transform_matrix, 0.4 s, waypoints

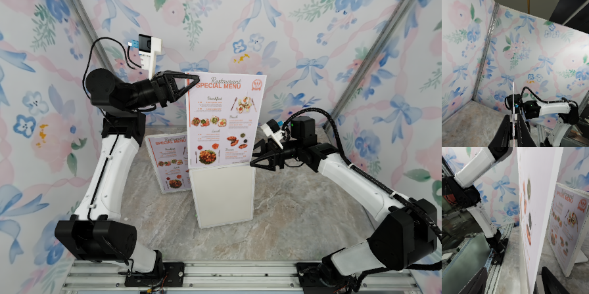R 290 -26 319, -20 98 -9, 92 15 -37, 59. L 358 142 557, 22 -96 17, -93 -16 33, 8. Camera -51 74 797, 63 0 -78, 0 -100 0
right matrix: 0.350 0.916 -0.195 0.290 0.154 0.149 0.977 -0.026 0.924 -0.372 -0.089 0.319; gripper: 0.059
left matrix: 0.286 -0.932 0.221 0.358 0.234 -0.155 -0.960 0.142 0.929 0.326 0.173 0.557; gripper: 0.008

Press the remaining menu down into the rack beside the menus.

right matrix: 0.342 0.917 -0.205 0.292 0.156 0.160 0.975 -0.025 0.927 -0.365 -0.088 0.317; gripper: 0.060
left matrix: 0.267 -0.938 0.221 0.354 0.243 -0.157 -0.957 0.138 0.933 0.309 0.186 0.553; gripper: 0.000
